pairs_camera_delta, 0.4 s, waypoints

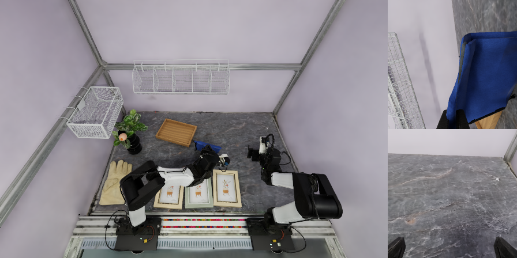R 371 108 923, 3 -48 88, 100 1 -3, 91. L 76 98 852, 16 -55 82, -17 80 57, 9. Camera 882, 1 -63 -78

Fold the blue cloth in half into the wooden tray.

R: position x=+0 y=+0 z=+0 | L: position x=-50 y=-33 z=-25 rotation rx=+3.2 ry=+5.9 rz=-1.9 grip=-9
